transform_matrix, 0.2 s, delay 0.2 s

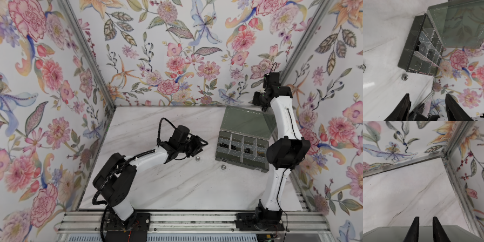R 534 -375 263, 59 -20 -78, -30 -95 2, 19. L 314 -54 161, 31 -81 -50, 18 -47 87, 49. Camera -126 57 890, 64 0 -77, 0 -100 0
right matrix: 0.751 -0.300 0.588 0.534 -0.223 -0.954 -0.202 -0.375 0.622 0.021 -0.783 0.263; gripper: 0.019
left matrix: 0.932 0.179 0.315 0.314 0.362 -0.466 -0.807 -0.054 0.003 0.866 -0.499 0.161; gripper: 0.049

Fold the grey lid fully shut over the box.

right matrix: 0.796 -0.280 0.536 0.536 -0.226 -0.960 -0.166 -0.376 0.561 0.011 -0.828 0.237; gripper: 0.018
left matrix: 0.932 0.178 0.314 0.314 0.361 -0.466 -0.808 -0.054 0.003 0.867 -0.499 0.161; gripper: 0.050
